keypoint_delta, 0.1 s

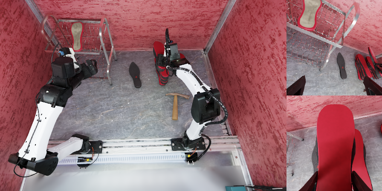R 118 742 633, -25 67 70, 95 30 6, 56. L -267 584 460, 12 46 88, 91 -41 9, 94. Camera 955, 1 89 46, 100 -1 0

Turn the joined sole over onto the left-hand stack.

R510525542563558467514514472 L470466545455566495429480475
